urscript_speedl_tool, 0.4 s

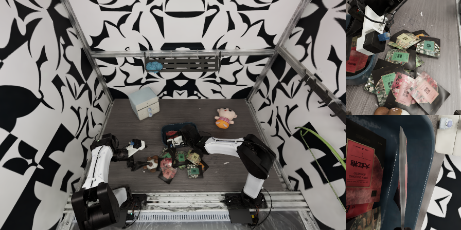R 42 787 486, -39 60 70, -30 -80 52, 0. L -135 697 305, 86 46 21, 24 -1 -97, 86. Camera 883, 0 78 63, 100 0 0

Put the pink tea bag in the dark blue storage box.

speedl(in_tool([-0.001, 0.000, 0.000, 0.01, 0.03, -0.01]), a=5) # right
rq_move(185) # right
speedl(in_tool([0.000, 0.000, 0.000, 0.00, 0.00, 0.00]), a=5) # left
rq_move(0) # left
